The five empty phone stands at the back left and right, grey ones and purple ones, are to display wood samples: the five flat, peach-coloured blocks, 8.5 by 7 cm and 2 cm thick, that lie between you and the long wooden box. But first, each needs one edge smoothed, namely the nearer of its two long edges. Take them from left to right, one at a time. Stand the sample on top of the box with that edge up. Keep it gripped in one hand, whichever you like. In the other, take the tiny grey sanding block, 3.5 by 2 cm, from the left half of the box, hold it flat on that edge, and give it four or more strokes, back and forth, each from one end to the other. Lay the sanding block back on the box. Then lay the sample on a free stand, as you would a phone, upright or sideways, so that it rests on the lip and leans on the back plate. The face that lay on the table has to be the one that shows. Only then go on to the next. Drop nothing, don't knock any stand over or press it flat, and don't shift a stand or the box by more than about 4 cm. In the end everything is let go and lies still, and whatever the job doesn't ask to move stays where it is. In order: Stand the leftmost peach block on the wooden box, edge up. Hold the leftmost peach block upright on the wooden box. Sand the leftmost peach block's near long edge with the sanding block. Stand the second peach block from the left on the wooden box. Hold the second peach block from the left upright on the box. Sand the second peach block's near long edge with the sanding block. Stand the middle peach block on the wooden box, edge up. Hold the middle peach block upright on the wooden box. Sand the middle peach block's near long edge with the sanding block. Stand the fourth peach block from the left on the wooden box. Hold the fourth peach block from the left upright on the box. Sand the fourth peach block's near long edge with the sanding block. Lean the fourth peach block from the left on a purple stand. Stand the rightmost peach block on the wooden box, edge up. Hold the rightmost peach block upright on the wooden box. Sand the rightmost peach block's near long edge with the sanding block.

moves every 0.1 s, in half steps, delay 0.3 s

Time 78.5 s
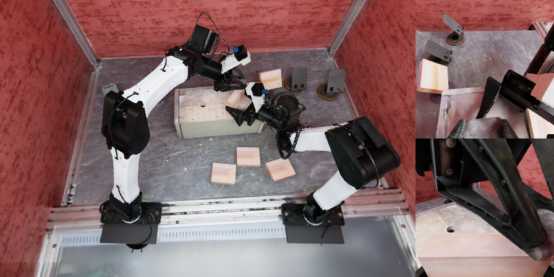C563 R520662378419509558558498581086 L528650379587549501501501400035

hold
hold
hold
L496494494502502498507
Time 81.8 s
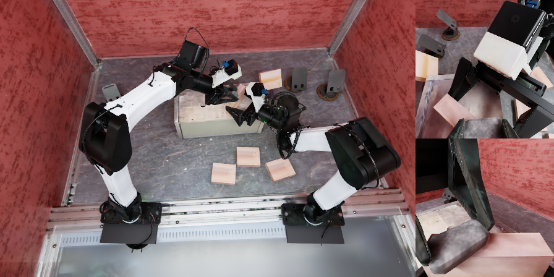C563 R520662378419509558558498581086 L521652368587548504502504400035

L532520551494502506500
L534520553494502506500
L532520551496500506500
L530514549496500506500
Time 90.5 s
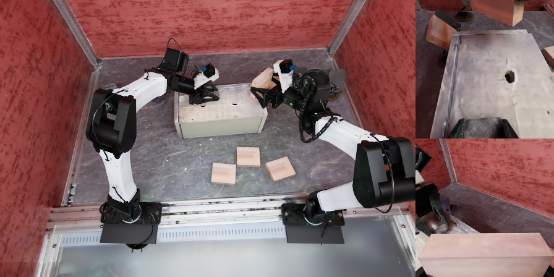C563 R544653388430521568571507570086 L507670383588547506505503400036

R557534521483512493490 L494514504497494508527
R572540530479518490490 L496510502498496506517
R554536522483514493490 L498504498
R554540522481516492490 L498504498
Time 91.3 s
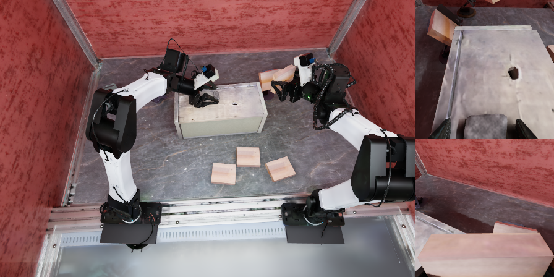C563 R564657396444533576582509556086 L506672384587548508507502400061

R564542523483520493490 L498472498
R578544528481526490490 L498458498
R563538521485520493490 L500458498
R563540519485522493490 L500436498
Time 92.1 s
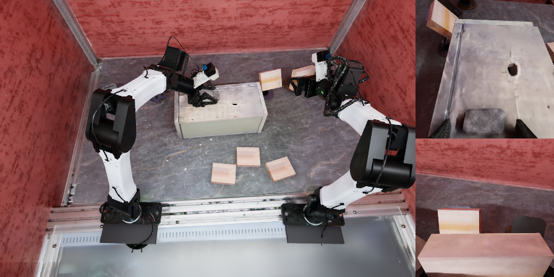C563 R586665403465545582593508535086 L505671383584554507510497401061

R541544519490516497490 L480414496511506489500
R542546521490516497490 L476416500511506489500
R535536519494512498490 L484420499513506487500
R524526520498508498490 L496432494511508487500
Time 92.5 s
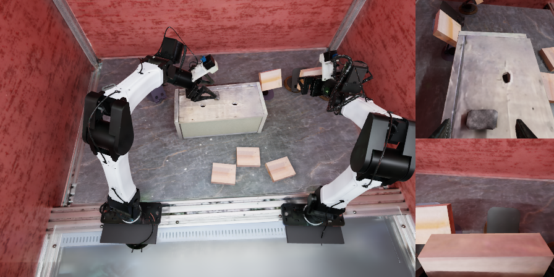C563 R595670406476550583597507524086 L503662383583555508511497401061

R514518521 L507440492511510485500
R510518523 L510442497513510485500
R507516519 L512444499513510485500
R505514518 L512444501515508483500
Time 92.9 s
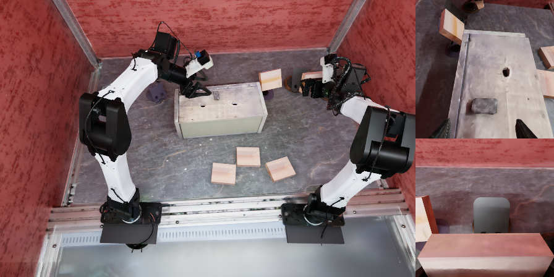C563 R599676407480554582598507519086 L499659383582556508512497401061

R503514518 L512446501515508483500
R501516518 L512452501513508485500
R501520518 L510460499511508487500
R499516516 L508472501507506491500
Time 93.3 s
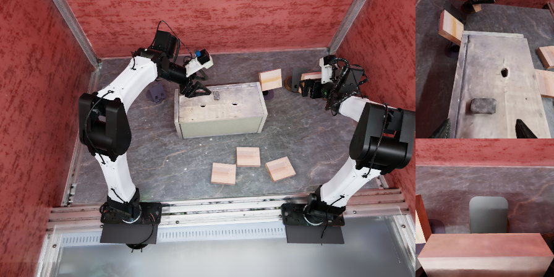C563 R600679409481554582598506519086 L499658383582556508512497401061

R497510514 L504486498502502494500
R497506510 L500496500
R497502510
R499504508 L498504500
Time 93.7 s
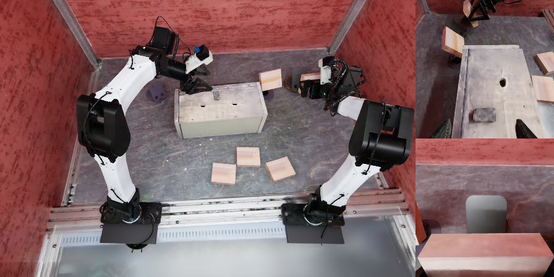C563 R601681410482554582598506518086 L501652383586551508508502400061

R497504508 L498506500
R499504508 L500506498
R500504506 L500506498
L500506498
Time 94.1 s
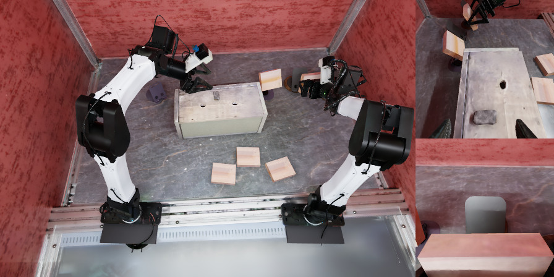C563 R601681411482554582598506518086 L501651383587549508508503400061

L500506498
L500506500
L500506500
L500506500
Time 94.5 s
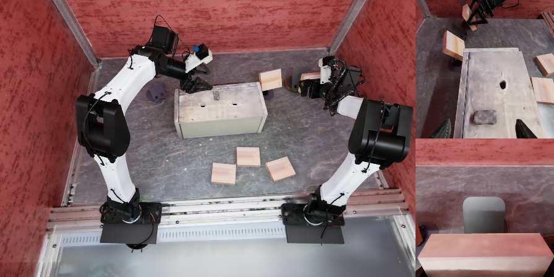C563 R601682411482554583598506517086 L501651383587549508508503400061

L500506500
R495506512496500500490 L498508472498506496534
R492512523494500500490 L496512446497514492534
R489520533490500499490 L498514420497520492519
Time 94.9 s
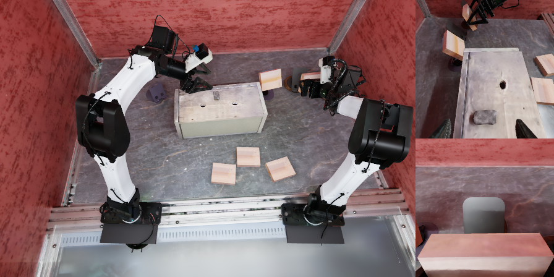C563 R601681411482553583598506517086 L501651383587549508508502400061

R487532533484502499490 L503506412501522488500
R490540529480502498490 L505506408501524490500
R492544523478502500490 L509514410504522496500
R493546517478502500490 L519522411506520502500
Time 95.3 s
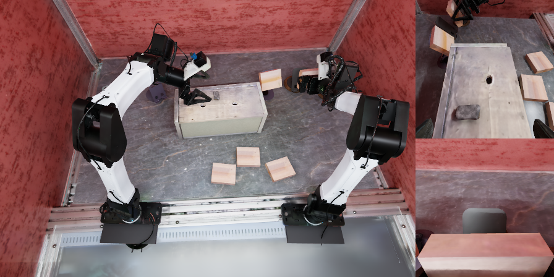C563 R600681417482553583598505518086 L499654376587549504505498400095

R495548516476502500490 L519534409505518508500
R496540506480502500490 L515528441505512508500
R496536498482500501490 L512534451509508515500
R497534488482500499490 L512546451510504521500
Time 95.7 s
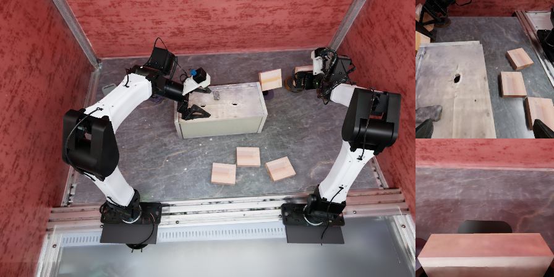C563 R599685424483558580598505518086 L500656361588548495496498400095

R497534492482500499490 L513560437510504527500
R497530490486500499490 L512544455508502523500
R497528488486500499490 L509546463508500523500
R499526486486500499490 L509554461506496525500
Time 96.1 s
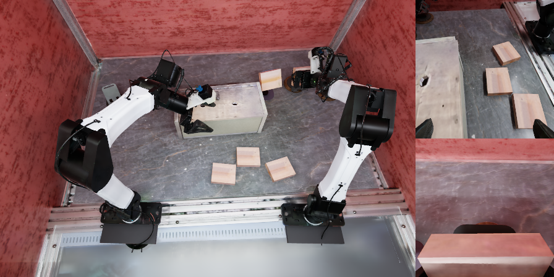C563 R598689426483562576598505517086 L502661349584553491490500401095

R499526488486500499490 L508568444506496527500
R499522488488500499490 L509552461504498522500
R497522486488498499490 L508550471505494518500
R497524486488498499490 L508556473505492518500
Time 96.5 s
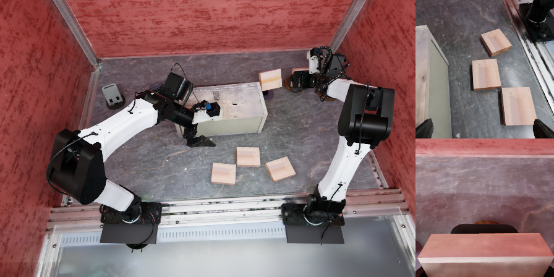C563 R598690426484565575599506516086 L505667339579561491486502401095

R497524486488498499490 L510572455504492520500
R497522486490498499490 L509554467505494516500
R497526484488498499490 L510554479505490512500
R497528484488498499490 L509556487505490508500
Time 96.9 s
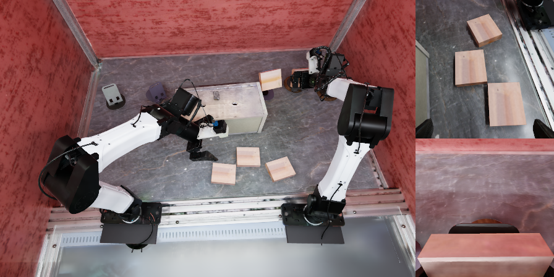C563 R598691426484566574599506516086 L506675330573568490485501401095

R497528482486498499490 L508562481503490508500
R495528482486496499490 L510556481503492508500
R495528482486496499490 L510532499506492504500
R495528482488496499490 L509528509508492503500
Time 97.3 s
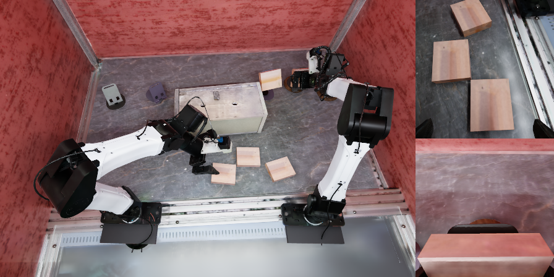C563 R598691426485566573599506516086 L507683323569572490486500401095

R495528482488498499490 L507530513506494502500
R495530482488498499490 L503538508504494504500
R496530480486498499490 L504538506504496504500
R496532480486498499490 L504540506504496506500
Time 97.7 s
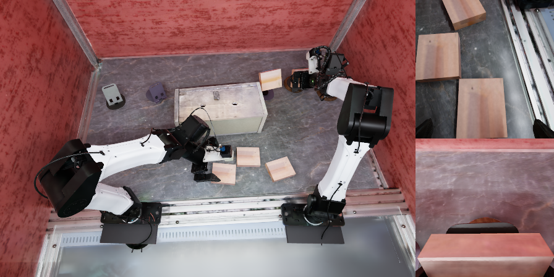C563 R598692426485567573599505516086 L508688320568573492487500401095

R496532480486498499490 L502538506502498506500
R496532480486498499490 L502536506502498506500
R496534480486498499490 L502538506502498506500
R496534480486498499490 L500532504502498506500
